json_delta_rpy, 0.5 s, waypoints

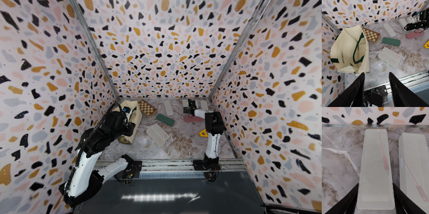R 537 -250 34, 67 -3 -74, -2 -100 2, 69. L 164 241 364, 69 -18 -70, -25 -97 -1, 49. Camera -131 66 885, 64 -2 -77, -1 -100 1

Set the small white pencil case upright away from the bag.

{"right": {"position": {"x": -1.8, "y": 1.3, "z": -12.0}, "rotation": {"roll": 0.5, "pitch": 1.6, "yaw": 0.0}, "grip": 0.69}, "left": {"position": {"x": 0.0, "y": 0.0, "z": -0.1}, "rotation": {"roll": 0.1, "pitch": 0.0, "yaw": 0.0}, "grip": 0.53}}
